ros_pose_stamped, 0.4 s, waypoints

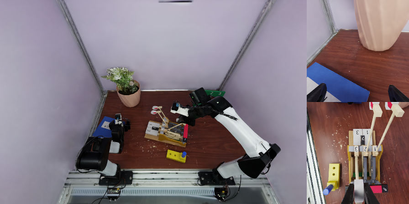R 249 -75 276, 16 55 -82, 97 -25 1, 12. L 358 325 95, 94 19 -28, 17 -98 -8, 86. Camera -123 67 884, 64 1 -77, 0 -100 -1
right_pose: {position: {x: 0.2487, y: -0.0748, z: 0.2762}, orientation: {x: -0.753, y: -0.586, z: -0.241, w: 0.178}}
right_gripper: {position: 0.0124}
left_pose: {position: {x: 0.3583, y: 0.3255, z: 0.0950}, orientation: {x: -0.798, y: -0.043, z: -0.596, w: 0.085}}
left_gripper: {position: 0.0862}

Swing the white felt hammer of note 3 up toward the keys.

right_pose: {position: {x: 0.2880, y: 0.0519, z: 0.2812}, orientation: {x: -0.731, y: -0.566, z: -0.307, w: 0.224}}
right_gripper: {position: 0.0078}
left_pose: {position: {x: 0.3583, y: 0.3255, z: 0.0951}, orientation: {x: -0.798, y: -0.043, z: -0.596, w: 0.084}}
